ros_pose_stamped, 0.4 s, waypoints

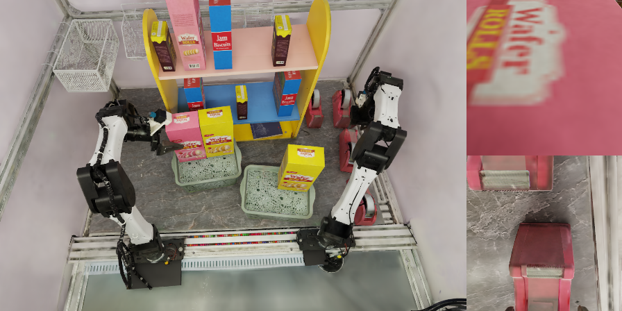R 402 -494 110, 2 1 -100, -22 -97 -1, 40. L 335 189 239, 8 -92 -38, -100 -8 -2, 83. Camera -155 24 992, 47 -2 -88, -7 -100 -2
right_pose: {position: {x: 0.4021, y: -0.4941, z: 0.1102}, orientation: {x: -0.994, y: 0.113, z: -0.010, w: 0.005}}
right_gripper: {position: 0.0402}
left_pose: {position: {x: 0.3350, y: 0.1886, z: 0.2393}, orientation: {x: 0.606, y: -0.567, z: 0.415, w: 0.373}}
left_gripper: {position: 0.0835}

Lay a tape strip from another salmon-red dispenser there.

right_pose: {position: {x: 0.3972, y: -0.4910, z: 0.0777}, orientation: {x: -0.992, y: 0.120, z: 0.041, w: 0.008}}
right_gripper: {position: 0.0395}
left_pose: {position: {x: 0.3350, y: 0.1885, z: 0.2394}, orientation: {x: 0.606, y: -0.567, z: 0.415, w: 0.373}}
left_gripper: {position: 0.0837}
